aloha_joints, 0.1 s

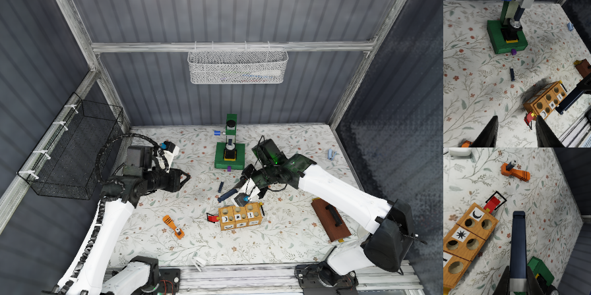R joints 40 86 74 -44 -27 -93, 240 -4 210, 8 67 -74, 60 56 57, 17. L joints -10 61 64 -51 26 -1, 268 185 254, 51 -54 -67, -43 -83 35, 39. Camera -122 54 880, 63 -1 -77, -2 -100 -1
[-0.169, 1.073, 1.122, -0.888, 0.459, -0.020, 0.42, 0.690, 1.503, 1.300, -0.773, -0.471, -1.626, 0.18]

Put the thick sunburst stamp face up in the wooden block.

[-0.168, 1.073, 1.121, -0.888, 0.460, -0.023, 0.42, 0.785, 1.562, 1.415, -0.960, -0.220, -1.697, 0.01]
